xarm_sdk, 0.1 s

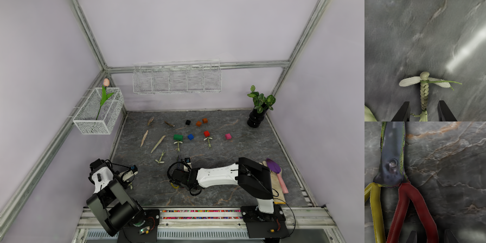R 185 57 19, 47 9 -88, 5 -100 -8, 30. L 155 405 36, 14 -10 -98, -78 -63 -4, 31. Camera -131 63 880, 66 1 -75, -3 -100 -4
right.set_servo_cartesian([185.3, 57.5, 19.0, -175.1, -28.1, 0.8])
right.set_gripper_position(270)
left.set_servo_cartesian([154.9, 405.4, 36.0, -177.4, -9.7, -51.4])
left.set_gripper_position(282)

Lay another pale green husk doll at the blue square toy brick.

right.set_servo_cartesian([185.3, 57.5, 19.2, -175.0, -28.1, 0.8])
right.set_gripper_position(268)
left.set_servo_cartesian([157.2, 406.4, 25.9, -178.5, -10.1, -51.7])
left.set_gripper_position(281)
